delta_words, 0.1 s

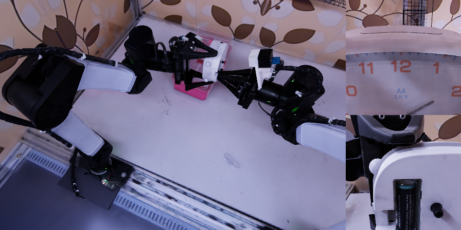R 129 447 383, -91 -4 42, 41 4 91, 6. L 94 430 398, 96 -7 -26, -6 -100 4, 92. Camera 701, 0 86 51, 100 1 0

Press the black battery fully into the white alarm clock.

R right 15 up 2 near 12 tipaway 0 open 1 L right 1 near 3 cw 1 close 41
